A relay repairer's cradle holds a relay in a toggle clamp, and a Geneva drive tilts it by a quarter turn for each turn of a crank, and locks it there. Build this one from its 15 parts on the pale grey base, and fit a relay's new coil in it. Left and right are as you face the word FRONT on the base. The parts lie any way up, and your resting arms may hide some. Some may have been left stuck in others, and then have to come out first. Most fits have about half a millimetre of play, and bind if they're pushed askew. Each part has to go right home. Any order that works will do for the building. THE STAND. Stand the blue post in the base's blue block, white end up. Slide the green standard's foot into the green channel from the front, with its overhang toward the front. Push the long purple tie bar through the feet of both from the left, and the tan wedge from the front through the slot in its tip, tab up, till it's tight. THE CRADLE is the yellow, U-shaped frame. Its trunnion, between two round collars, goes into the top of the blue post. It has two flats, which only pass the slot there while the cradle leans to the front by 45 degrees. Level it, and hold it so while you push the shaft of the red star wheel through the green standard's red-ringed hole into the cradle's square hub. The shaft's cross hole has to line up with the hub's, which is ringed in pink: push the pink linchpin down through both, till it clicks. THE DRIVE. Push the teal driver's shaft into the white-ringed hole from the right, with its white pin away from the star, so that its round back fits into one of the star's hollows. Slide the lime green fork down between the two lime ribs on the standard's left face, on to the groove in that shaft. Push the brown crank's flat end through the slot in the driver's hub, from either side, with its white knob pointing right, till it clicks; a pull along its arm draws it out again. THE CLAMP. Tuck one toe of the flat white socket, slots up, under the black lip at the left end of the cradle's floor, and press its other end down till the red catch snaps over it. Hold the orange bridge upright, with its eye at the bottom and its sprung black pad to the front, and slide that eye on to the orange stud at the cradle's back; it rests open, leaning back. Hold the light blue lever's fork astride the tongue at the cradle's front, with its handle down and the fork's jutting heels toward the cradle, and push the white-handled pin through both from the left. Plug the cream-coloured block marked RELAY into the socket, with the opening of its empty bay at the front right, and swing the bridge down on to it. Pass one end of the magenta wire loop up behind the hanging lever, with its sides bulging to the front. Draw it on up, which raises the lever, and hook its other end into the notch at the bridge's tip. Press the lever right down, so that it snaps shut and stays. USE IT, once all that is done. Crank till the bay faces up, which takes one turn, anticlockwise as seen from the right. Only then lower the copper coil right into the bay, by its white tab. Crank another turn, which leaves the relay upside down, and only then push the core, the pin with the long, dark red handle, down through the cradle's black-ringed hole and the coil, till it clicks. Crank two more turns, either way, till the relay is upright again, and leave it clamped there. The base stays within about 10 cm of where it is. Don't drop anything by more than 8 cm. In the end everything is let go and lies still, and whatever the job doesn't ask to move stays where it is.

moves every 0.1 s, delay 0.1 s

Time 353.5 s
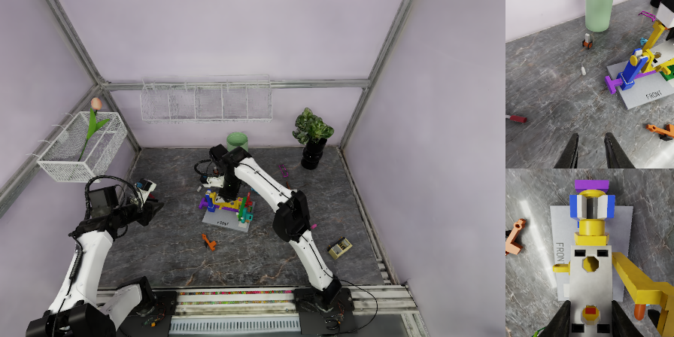C551 R477688365480598503524502597040 L414674354542561567585499447023

R511493500
R512492499501500500490
R512492499
R511492499
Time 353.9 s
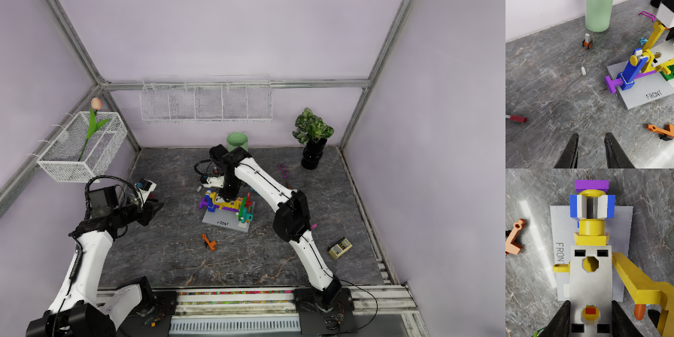C551 R477688365480598503524502597040 L414674354542561567585499447023

R510492500
R511492500
R511492499
R511492499
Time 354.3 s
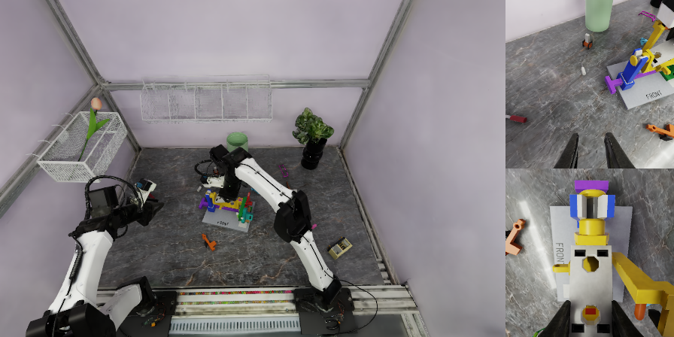C551 R477688365480598504524501597040 L414674354542561567585499447023

R509492499
R508492498
R507492499
R506492499
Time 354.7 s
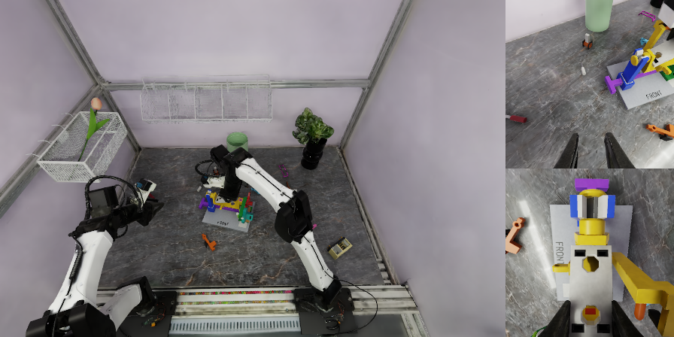C551 R477688365480598504523501597040 L414674354542561567585499447023

R505492499
R503493499
R498492502501500503490
R493491504503500504490
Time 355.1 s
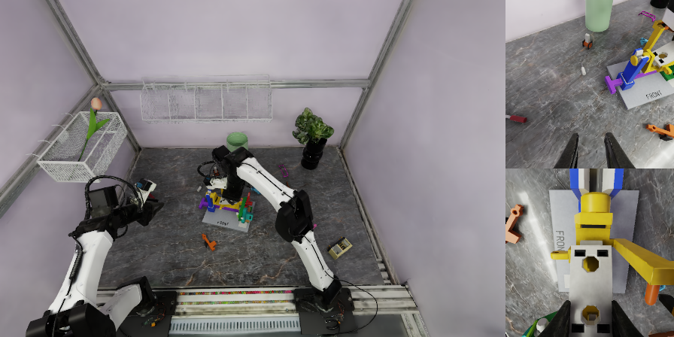C551 R481689364484599501523503597040 L414674354542561567585499447023

R493490504503500505490
R493491504503500505490
R493491504503500504490
R493495503502500503490
R495499502
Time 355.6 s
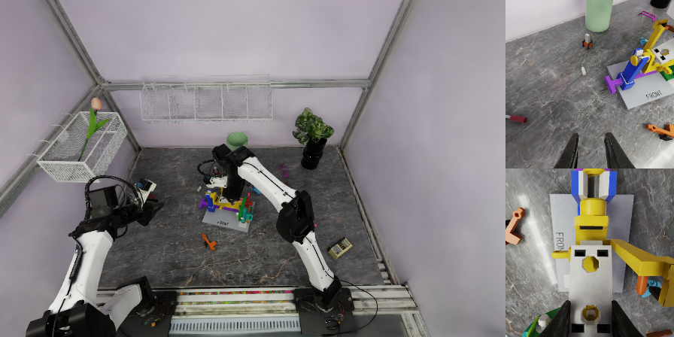C551 R480686364482598503523501597040 L414674354542561567585499447023

R496502501
R497503500
R498503499
R499503500
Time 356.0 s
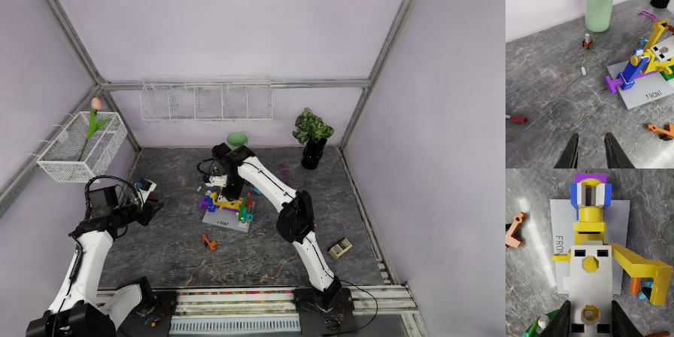C551 R479685365480598504523500597040 L414674354542561567585499447023

R500503500
R500503500
R500503500
R500503500
R500503500
R500504500
R501504500
R501504500
R500506499497500500490
R500507498496500501490
R500509497495500501490
R501510497495500500490
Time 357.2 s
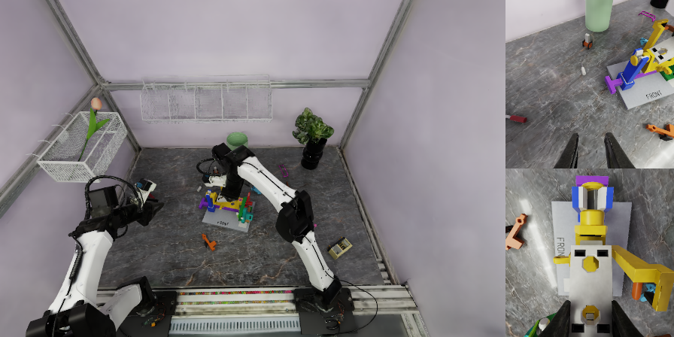C551 R479686364479598503523502597040 L414674354542561567585499447023

R502510498495501500490
R502511500497501499490
R501509501
R501508501499500500490
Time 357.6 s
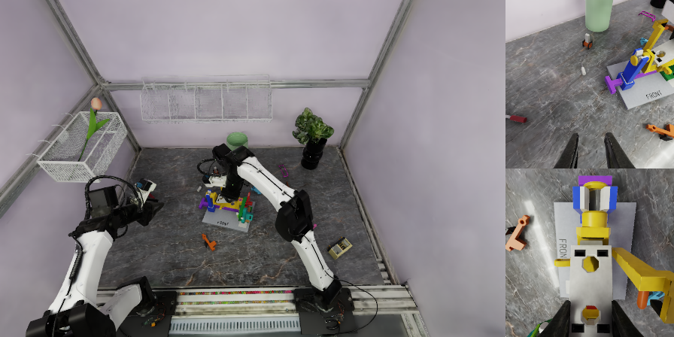C551 R478687364479598500523505597040 L414674354542561567585499447023

R500509501
R501509501
R502507500
R503506500
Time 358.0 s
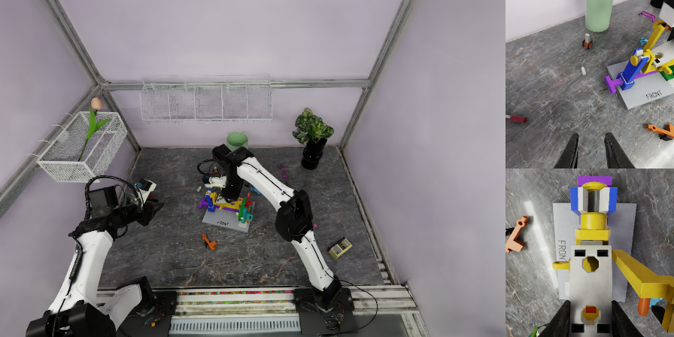C551 R478689365478598500523505597040 L414674354542561567585499447023

R502505500
R502503500
R502503500
R502503500
R502502500
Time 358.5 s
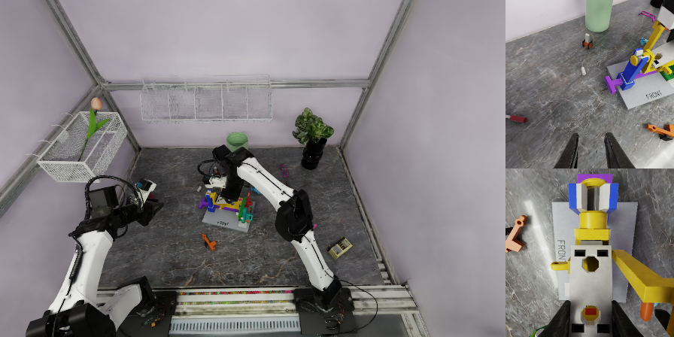C551 R478690365479598500523505597040 L414674354542561567585499447023

R502501500
hold
hold
R500498499
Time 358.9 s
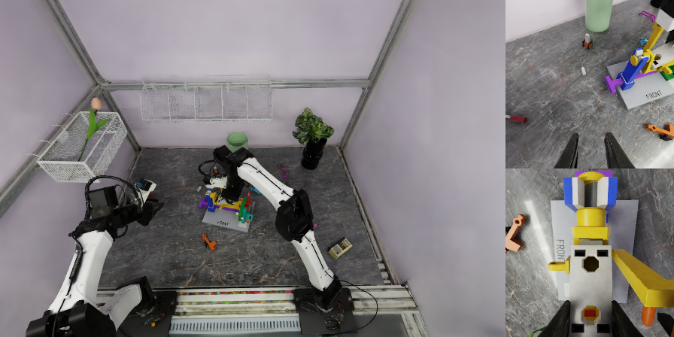C551 R479690365479598499524506597040 L414674354542561567585499447023

R500498499
R500498499
R500498499
R500498499
hold
R498499498
R495500498500500500490
R494500498
R494500500
R495500500
R496500500500501499490
R497503499
R498503499
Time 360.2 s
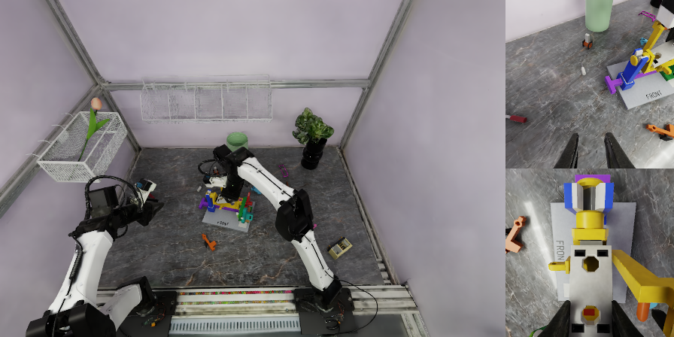C551 R478689365478598500524505597040 L414674354542561567585499447023

R497505499
R498505499
R498505499
R498504499
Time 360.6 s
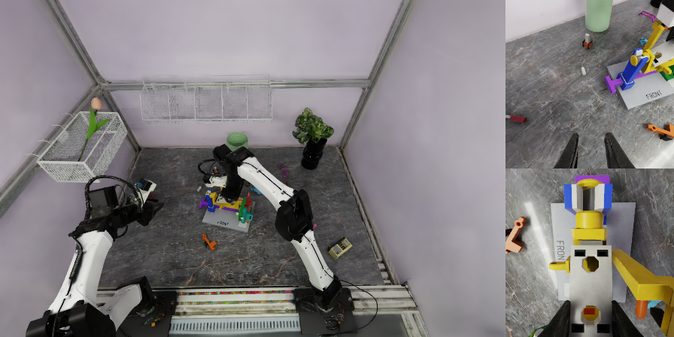C551 R478689365478598500524505597040 L414674354542561567585499447023

R498504499
R498503500
hold
hold
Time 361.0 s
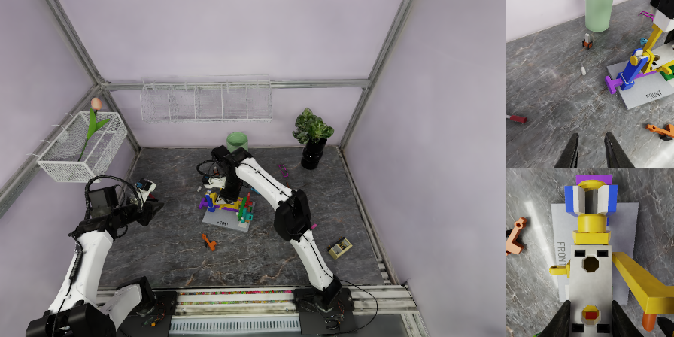C551 R477690365479598499524506597040 L414674354542561567585499447023

hold
hold
R500502501500500500509
R498504502
R498505502
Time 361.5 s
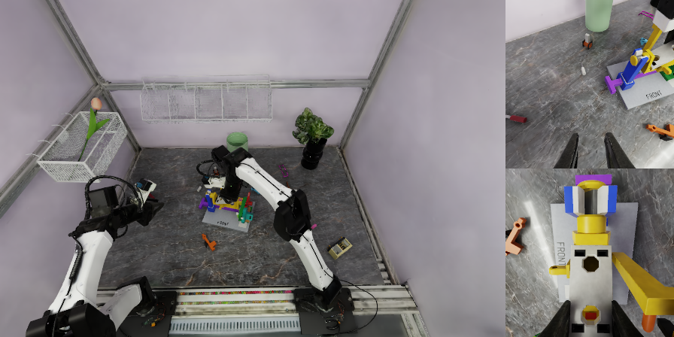C551 R477690365479598500525506597040 L414674354542561567585499447023

R499506502501500501500
R501508502
R503510503
R502505503
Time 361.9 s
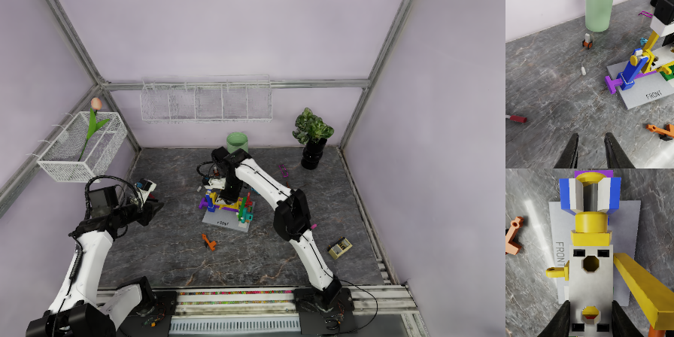C551 R478693365480598499525506597040 L414674354542561567585499447023

R501500504502500502500
R500496504502500503500
R500496504502500503500
R500496504502500503500
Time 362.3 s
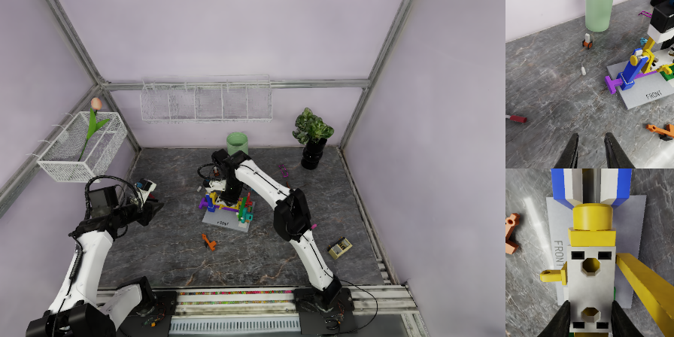C551 R478695364481598498525507597040 L414674354542561567585499447023

R500496504502500503500
R500496504502500503500
R500496504502500503500
R499496504502500503500
R498495503502500502500
R498495502
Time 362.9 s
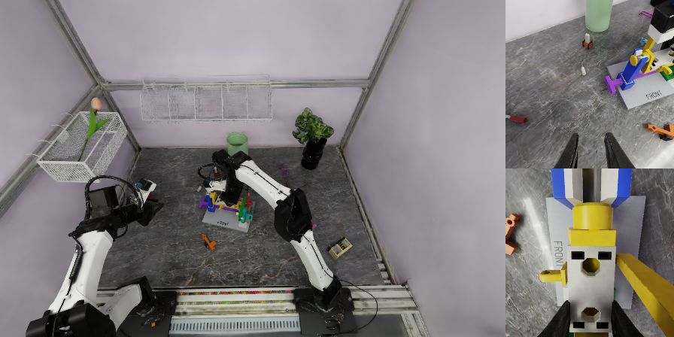C551 R478695364481598498525506597040 L414674354542561567585499447023

R498495502
R498496502
R498496502
R498496502
R498500502501500504490
R498503503502500505490
R498504503501500506490
R497505502501499506490
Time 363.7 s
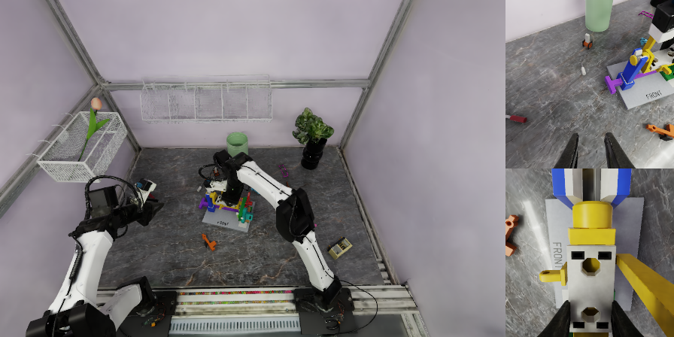C551 R478695364478598500525506597040 L414674354542561567585499447023

R498506502501500507490
R498507502501500508490
R498507502501500508490
R498507501501500507490
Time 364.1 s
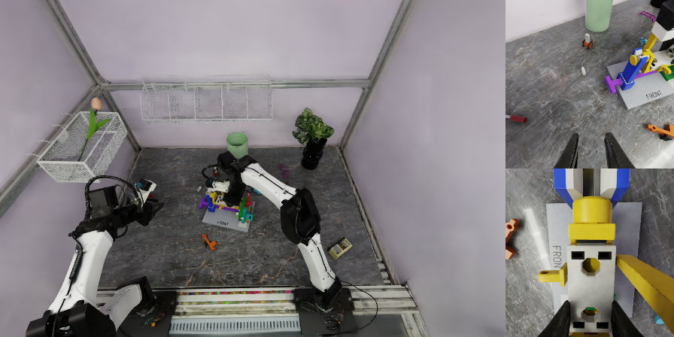C551 R478697365471596502524506597040 L414674354542561567585499447023

R499507501501500507490
R499508500500500504490
R499508500
R499508500
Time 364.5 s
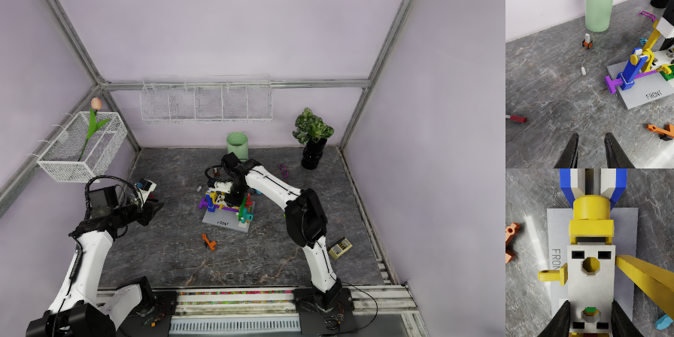C551 R478697365466594505524504597040 L414674354542561567585499447023

R499508500
R499508499
R500508500
R500508500
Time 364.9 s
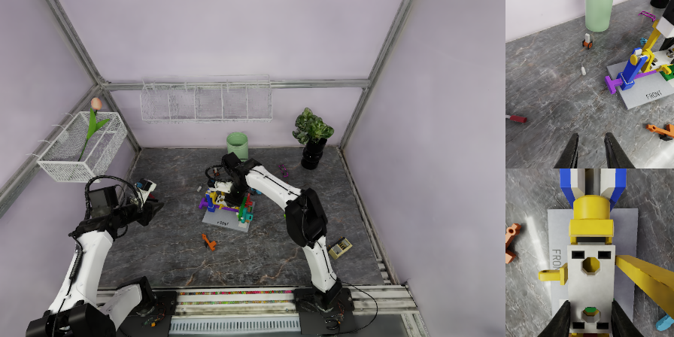C551 R478697365465594504524505597040 L414674354542561567585499447023

R500507500
R500507500
R500507500
R500507500
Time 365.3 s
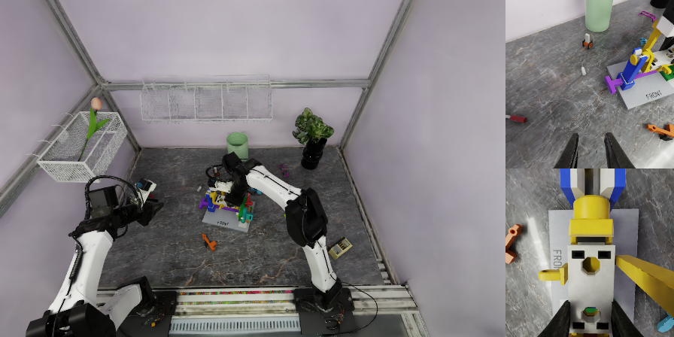C551 R478697365465593503524506597040 L414674354542561567585499447023

R500507500
R500507500
R500507500
R500507500
R500503500500500499516
R500500500500500500515
R504493498499500499511
R509484495
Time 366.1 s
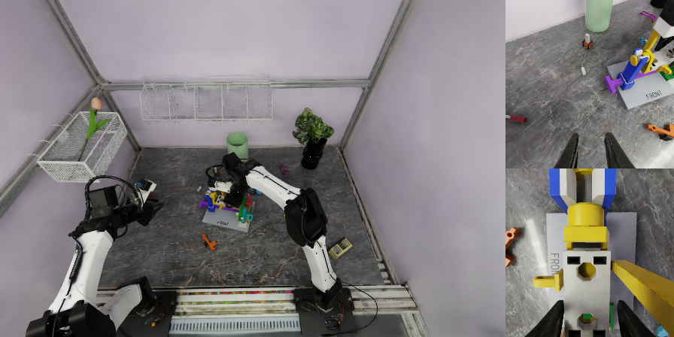C551 R477698366463593504524505597054 L414674354542561567585499447023

R512478493498500498500
R514473493498500497500
R514472492
R513470492
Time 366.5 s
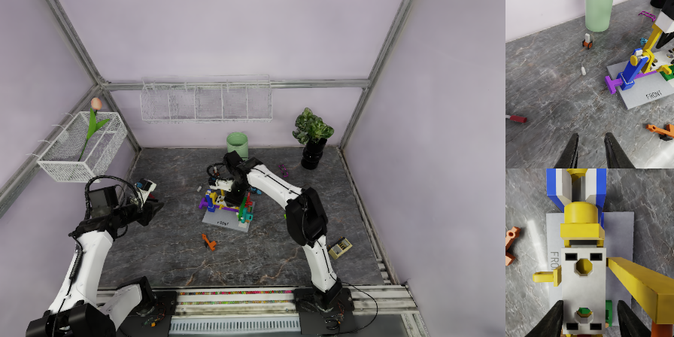C551 R478696366463593504524506597054 L414674354542561567585499447023

R512475491
R511479490
R510482490
R509482491
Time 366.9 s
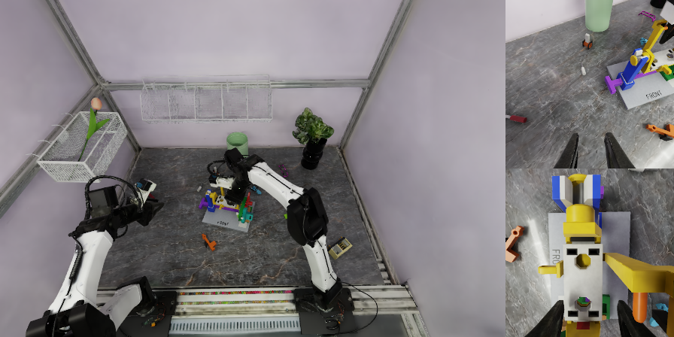C551 R479693366463593504524506597054 L414674354542561567585499447023

R508482491
R508481492
R508483493
R507487493
